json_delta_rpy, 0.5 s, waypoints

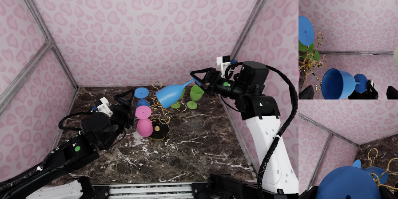R 328 -186 464, 68 71 -21, 27 -50 -82, 74. L 249 67 425, 89 -46 -3, 3 -2 100, 93. Camera -102 16 858, 64 -2 -77, -3 -100 0

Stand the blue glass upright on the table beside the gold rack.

{"right": {"position": {"x": 1.9, "y": 46.4, "z": -8.1}, "rotation": {"roll": 20.8, "pitch": 9.1, "yaw": -9.9}, "grip": 0.66}, "left": {"position": {"x": 0.3, "y": -5.5, "z": 4.2}, "rotation": {"roll": -0.1, "pitch": -0.5, "yaw": 1.3}, "grip": 1.00}}
